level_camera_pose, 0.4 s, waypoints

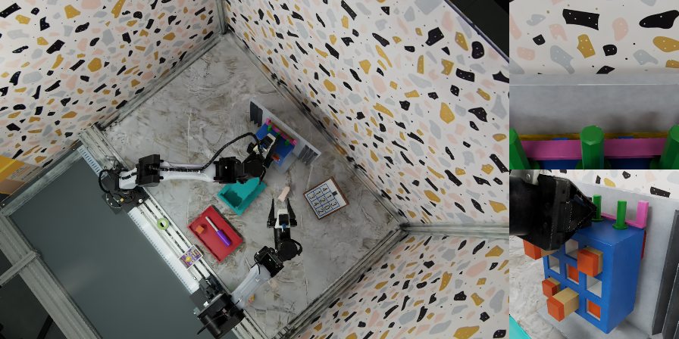R 94 1273 83, -4 9 100, 100 0 4, 47. L 70 1273 308, 62 27 74, 77 -2 -64, 22. Camera 1508, 0 99 16, 100 0 0
R523818271496509600600500504047 L518818327562527574577498436022

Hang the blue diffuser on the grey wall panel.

R523818271496509600600500504048 L517821327562527574577499436000
